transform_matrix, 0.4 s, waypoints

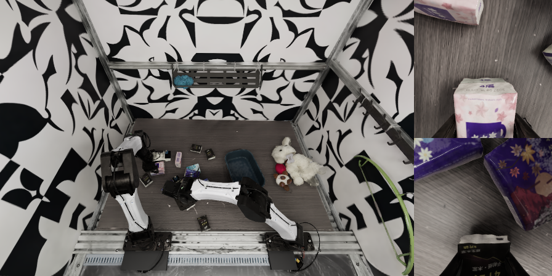R 173 149 26, 19 7 -98, 55 -84 5, 37. L 350 327 48, 2 -25 -97, -98 -18 3, 53. Camera -124 64 897, 62 -1 -78, 0 -100 1
right matrix: 0.815 0.546 0.194 0.173 0.544 -0.836 0.068 0.149 0.199 0.050 -0.979 0.026; gripper: 0.037
left matrix: 0.181 -0.983 0.016 0.350 -0.950 -0.179 -0.255 0.327 0.253 0.030 -0.967 0.048; gripper: 0.053

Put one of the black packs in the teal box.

right matrix: 0.852 0.461 0.248 0.228 0.431 -0.887 0.168 0.095 0.297 -0.036 -0.954 0.139; gripper: 0.031
left matrix: 0.235 -0.961 0.145 0.355 -0.930 -0.266 -0.254 0.317 0.283 -0.076 -0.956 0.108; gripper: 0.087
